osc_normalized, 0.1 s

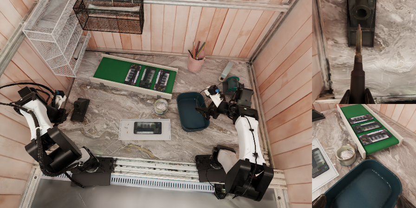R 247 -238 186, 55 67 -51, 77 -64 -2, 92. L 201 442 136, 19 -2 -98, -14 -99 0, 19. Camera -151 0 942, 46 -2 -89, -3 -100 0

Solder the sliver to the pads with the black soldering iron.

[0.000, 0.000, 0.000, 0.000, 0.000, 0.000, -1.00, 0.018, 0.002, -0.017, -0.006, 0.002, 0.002, 1.00]
